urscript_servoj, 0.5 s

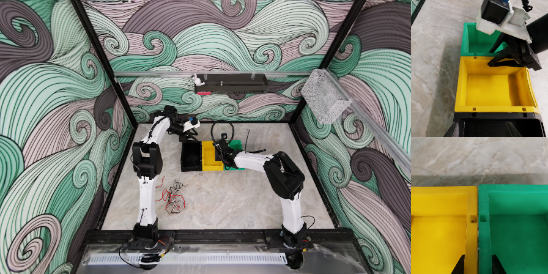R joints 39 119 76 -8 25 29, 442 -37 67, 72 3 -69, 3 -100 -1, 22. L joints -6 135 126 -71 53 76, 470 115 169, 2 -80 -59, -100 -4 1, 44. Camera -129 61 880, 64 0 -76, 0 -100 0
servoj([0.6850, 2.0764, 1.3253, -0.1383, 0.4410, 0.4981]) # right
rq_move(193) # right
servoj([-0.1046, 2.3498, 2.1985, -1.2412, 0.9227, 1.3264]) # left
rq_move(132) # left

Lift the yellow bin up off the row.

servoj([0.6738, 2.0575, 1.3411, -0.1642, 0.4298, 0.4863]) # right
rq_move(255) # right
rq_move(133) # left
